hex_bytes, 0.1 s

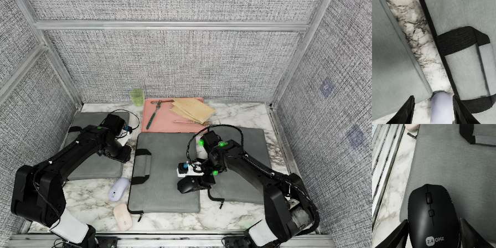R 25 771 327, -58 80 -16, -20 4 98, 63. L -275 782 446, 6 98 21, 94 2 -33, 48. Camera 887, 0 78 63, 100 0 0

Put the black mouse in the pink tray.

81B89A7FE79E7EC8857757448177EB7FC78D82A5CA
